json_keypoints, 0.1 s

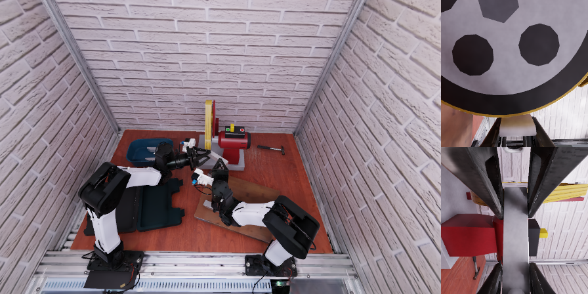R 342 -91 217, 100 0 0, 0 0 100, 27. L 388 -35 217, 30 -95 2, 0 2 100, 27. Camera -132 -80 887, 65 -1 -76, 2 -100 3
{"right": {"points": [222.1, -91.1, 217.2, 342.0, -91.2, 193.3, 342.2, -91.3, 240.2]}, "left": {"points": [352.3, 79.7, 213.7, 388.1, -34.3, 240.2, 388.3, -35.4, 192.9]}}

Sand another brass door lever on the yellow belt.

{"right": {"points": [222.1, -91.1, 217.2, 342.0, -91.2, 206.8, 342.1, -91.3, 226.8]}, "left": {"points": [352.4, 79.9, 213.6, 388.1, -34.2, 234.6, 388.2, -35.0, 198.1]}}
